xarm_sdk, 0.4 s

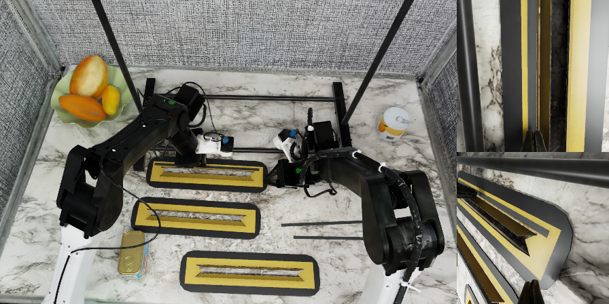R 371 -133 33, 14 70 -71, 23 -71 -66, 0. L 424 41 25, -3 -33 -94, -100 5 2, 0. Camera -42 -30 893, 50 0 -87, 1 -100 0
right.set_servo_cartesian([370.7, -132.7, 33.1, -136.9, -15.1, 4.4])
right.set_gripper_position(0)
left.set_servo_cartesian([424.1, 41.0, 25.1, 179.0, -19.6, -92.5])
left.set_gripper_position(0)

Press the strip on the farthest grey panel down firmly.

right.set_servo_cartesian([370.6, -131.8, 31.9, -136.8, -15.6, 4.5])
left.set_servo_cartesian([425.5, 40.1, 24.1, 179.6, -19.5, -92.4])
